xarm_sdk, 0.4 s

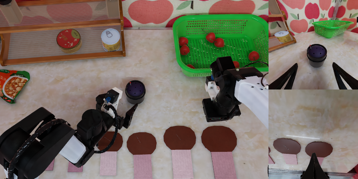R 311 -261 71, -2 -1 -100, 11 -99 0, 0. L 385 37 63, 81 -55 -22, -56 -83 2, 89. Camera 0 1 848, 48 0 -88, -1 -100 0
right.set_servo_cartesian([310.9, -261.2, 71.3, 179.8, 1.4, 6.3])
right.set_gripper_position(0)
left.set_servo_cartesian([385.1, 37.1, 62.7, 175.9, -77.5, -30.2])
left.set_gripper_position(806)

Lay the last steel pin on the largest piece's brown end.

right.set_servo_cartesian([276.4, -287.8, 58.5, 180.1, 11.0, 4.0])
left.set_servo_cartesian([387.5, 31.4, 78.4, 179.8, -81.1, -35.2])
left.set_gripper_position(815)
